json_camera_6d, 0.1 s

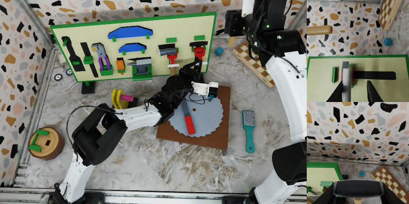R 262 -265 681, -1 -58 81, 100 -8 -4, 68. L 167 -133 818, 58 -73 37, 6 49 87, 34. Camera 860, -6 -44 -90
{"right": {"position": [0.262, -0.265, 0.681], "rotation": [-0.082, -0.810, -0.580, 0.997, -0.075, -0.036], "gripper": 0.068}, "left": {"position": [0.167, -0.133, 0.818], "rotation": [0.813, 0.479, -0.331, 0.061, 0.495, 0.867], "gripper": 0.034}}

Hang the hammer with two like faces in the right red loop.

{"right": {"position": [0.214, -0.269, 0.689], "rotation": [-0.075, -0.819, -0.569, 0.997, -0.073, -0.027], "gripper": 0.027}, "left": {"position": [0.167, -0.133, 0.818], "rotation": [0.813, 0.479, -0.331, 0.061, 0.495, 0.867], "gripper": 0.033}}
